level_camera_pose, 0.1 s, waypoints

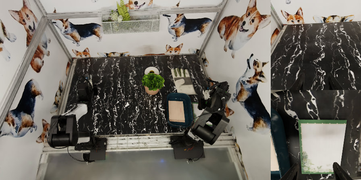R 427 891 396, 2 98 18, 100 0 -9, 58. L -327 849 563, -6 43 90, 100 6 4, 40. Camera 983, -2 86 52, 100 3 0
R607723349502598518600500491058 L418712391494543590600506504040

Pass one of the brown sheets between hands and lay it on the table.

R589719353503598518600499491058 L418712390494544590600506504040
